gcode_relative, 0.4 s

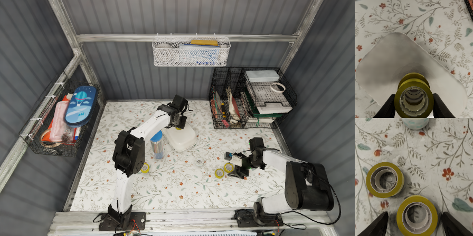R 229 -224 19, 15 55 -82, 97 -26 0, 70. L 460 44 120, 46 -17 -87, -34 -94 0, 47. Camera -133 62 889, 63 -1 -77, -2 -100 0

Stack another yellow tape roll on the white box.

T1 G91 G1 X0.3 Y-0.2 Z-0.1 A0.0 B0.0 C0.0 S66.3
T2 G91 G1 X-0.3 Y0.1 Z-0.1 A0.0 B0.0 C0.0 S10.5
